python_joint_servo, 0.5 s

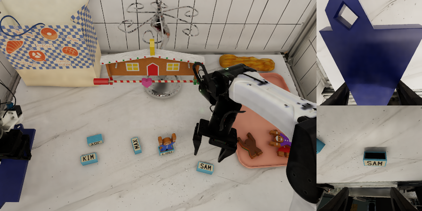R joints 21 113 88 -83 -18 35, 255 -145 89, -40 18 -90, -30 -95 -6, 65. L joints 19 91 69 -72 0 20, 242 391 109, -6 -2 -100, -1 -100 2, 69. Camera 4 5 714, 56 -1 -83, -1 -100 1
right.servo_j([0.374, 1.980, 1.533, -1.452, -0.322, 0.617])
right.gripper.move(0.065)
left.servo_j([0.340, 1.582, 1.208, -1.265, -0.001, 0.347])
left.gripper.move(0.069)

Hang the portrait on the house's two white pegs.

right.servo_j([0.349, 1.920, 1.557, -1.464, -0.456, 0.600])
right.gripper.move(0.073)
left.servo_j([0.245, 1.290, 1.179, -1.259, 0.173, 0.460])
left.gripper.move(0.029)
